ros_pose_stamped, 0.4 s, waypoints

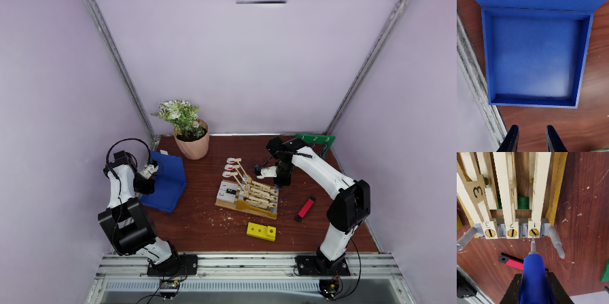R 298 -155 157, 1 -5 -100, 97 -22 2, 23. L 276 437 142, 19 -6 -98, -30 -96 0, 24. Camera -123 67 884, 64 1 -77, 0 -100 -1
right_pose: {position: {x: 0.2982, y: -0.1550, z: 0.1573}, orientation: {x: 0.782, y: 0.622, z: -0.009, w: 0.022}}
right_gripper: {position: 0.0228}
left_pose: {position: {x: 0.2763, y: 0.4370, z: 0.1417}, orientation: {x: 0.984, y: -0.149, z: 0.099, w: 0.014}}
left_gripper: {position: 0.0242}

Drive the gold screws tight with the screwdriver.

right_pose: {position: {x: 0.3002, y: -0.1510, z: 0.1553}, orientation: {x: 0.587, y: 0.809, z: -0.004, w: 0.019}}
right_gripper: {position: 0.0117}
left_pose: {position: {x: 0.2765, y: 0.4374, z: 0.1408}, orientation: {x: 0.983, y: -0.152, z: 0.099, w: 0.014}}
left_gripper: {position: 0.0243}
